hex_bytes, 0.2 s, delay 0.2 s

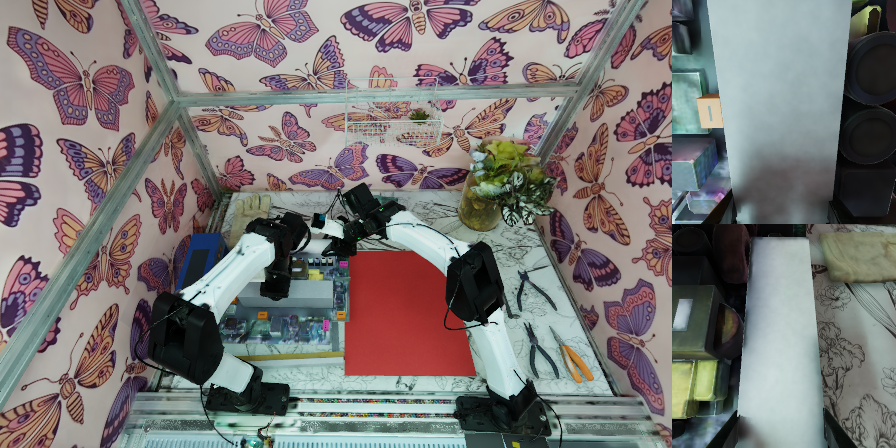R -55 744 529, -73 68 7, 3 -6 100, 48. L -180 747 400, -17 98 6, 3 -5 100, 49. Camera 885, -3 77 63, 100 4 0

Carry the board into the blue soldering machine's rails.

8248188328287FB7D7F7F8268018067F87F17DAF34
